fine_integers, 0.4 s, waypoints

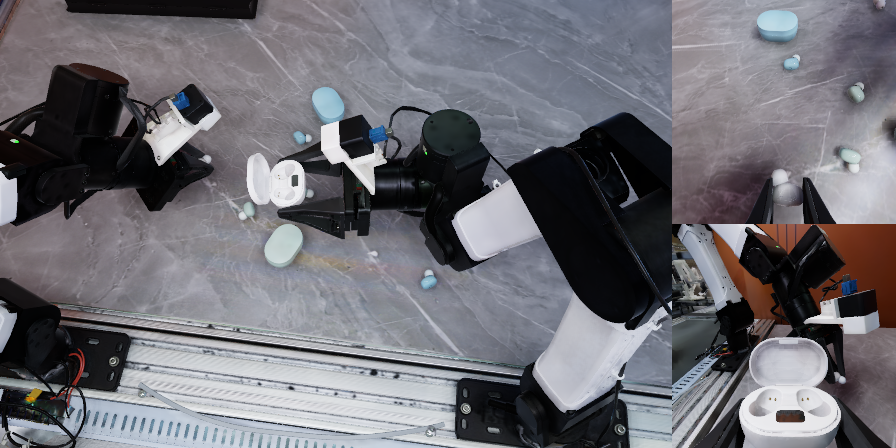R 199 19 139, -16 99 -2, 99 16 -1, 59. L 256 157 68, 49 -49 -72, -74 -67 -6, 19. Camera -99 -70 701, 42 5 -91, 13 -99 0
19898,1896,13892,-11107,-12897,-10775,5873,25596,15668,6840,24500,-11252,10229,1915

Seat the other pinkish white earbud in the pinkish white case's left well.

15911,4879,13369,-9558,-13669,-8582,4584,21915,13512,15509,23188,-18345,9170,1430
